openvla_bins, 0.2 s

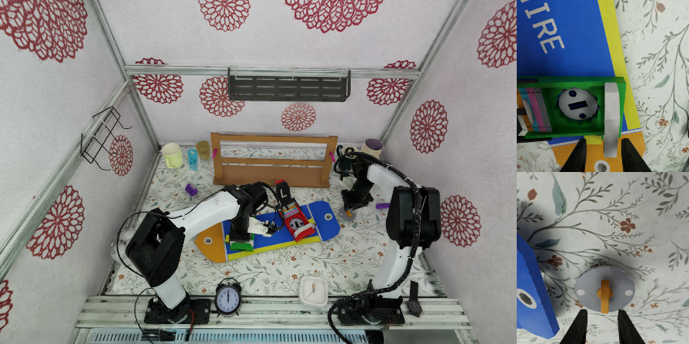R 369 143 947, -1 65 76, 98 -14 13, 29. L -58 228 834, -1 63 77, -5 77 -63, 32. Camera 876, 1 -64 -77

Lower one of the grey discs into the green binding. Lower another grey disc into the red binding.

128 128 128 128 128 128 81 122 124 127 129 119 117 90
